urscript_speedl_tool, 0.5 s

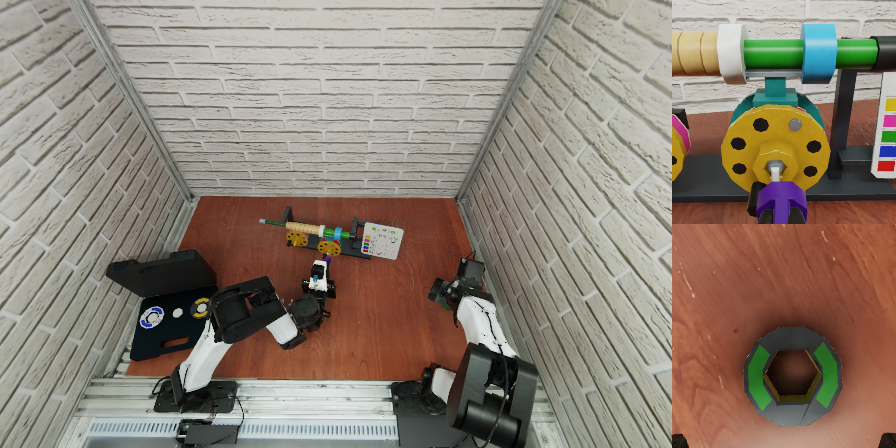R 353 809 362, 23 88 41, 87 0 -49, 92. L -31 772 455, 21 -3 98, 98 -1 -21, 7. Camera 881, 0 78 63, 100 0 0

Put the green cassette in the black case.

speedl(in_tool([0.000, 0.000, 0.000, 0.00, 0.00, 0.00]), a=5) # right
rq_move(0) # right
speedl(in_tool([-0.006, -0.007, 0.024, 0.02, 0.01, 0.00]), a=5) # left
rq_move(255) # left
